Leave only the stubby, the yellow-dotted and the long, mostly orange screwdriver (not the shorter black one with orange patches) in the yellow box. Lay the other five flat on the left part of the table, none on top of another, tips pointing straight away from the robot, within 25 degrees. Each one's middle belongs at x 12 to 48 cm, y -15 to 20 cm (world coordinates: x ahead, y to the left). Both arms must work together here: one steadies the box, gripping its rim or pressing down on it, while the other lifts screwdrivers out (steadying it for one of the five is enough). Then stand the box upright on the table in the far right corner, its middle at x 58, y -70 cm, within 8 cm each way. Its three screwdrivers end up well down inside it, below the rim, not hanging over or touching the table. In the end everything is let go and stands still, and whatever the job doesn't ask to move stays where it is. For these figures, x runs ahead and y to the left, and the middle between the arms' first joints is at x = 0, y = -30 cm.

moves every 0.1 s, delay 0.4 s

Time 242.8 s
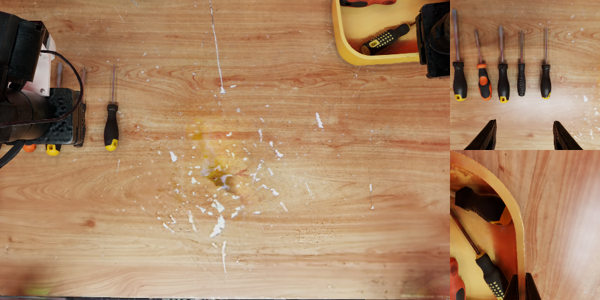C580 R583678322509599511509511401005 L441658290500598520600500500059

R513492518504502503495
R509496515503501502495
R506498514503499502495
R506500514503499503495
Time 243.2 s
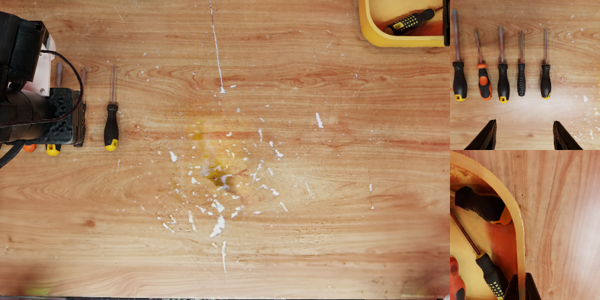C580 R593678329509599511502511401005 L441658290500598520600500500059

R506501513503499503495
R506503512502500503495
R505505511
R505506510
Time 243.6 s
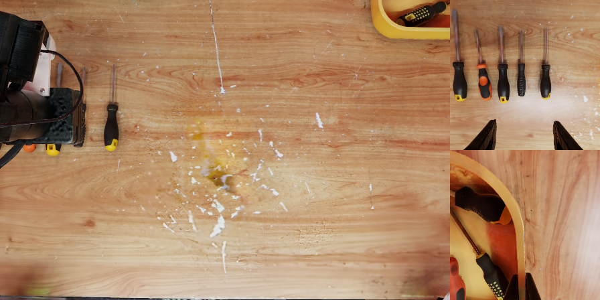C580 R597678332509599512500512401005 L441658290500598521600500500059

R505508509
R505510509
R504510508
R502510506
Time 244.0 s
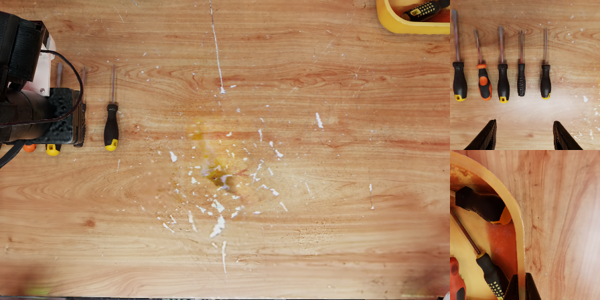C580 R599678334509599513500513401005 L441658290500598521600500500059

R500510505
R500510505
R500510505
R500510504500500502538
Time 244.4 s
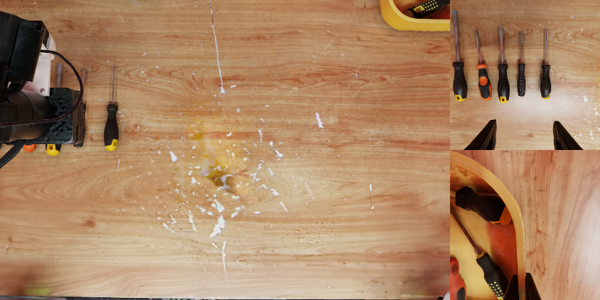C580 R601678335509599514500514401005 L441658290500598521600500500059

R499510503500500502538
R498507501499499502526
R497496500
R497488500
R498487500
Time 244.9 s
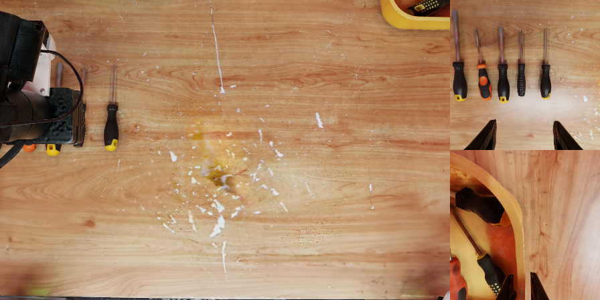C580 R601680336508599514500514401029 L441658290500598521600500500059

R498488500
R499488500
R499488501
R500488501
